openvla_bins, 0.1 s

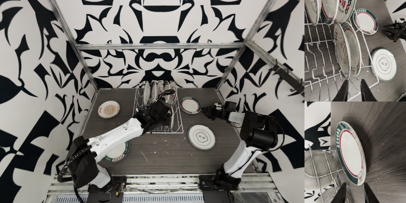R 396 68 908, -55 -16 82, 34 86 39, 25. L 86 98 693, 46 6 88, 89 0 -46, 18. Camera 803, 1 -63 -78

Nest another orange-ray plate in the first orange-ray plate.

128 128 128 128 128 128 75 128 129 128 128 128 128 50
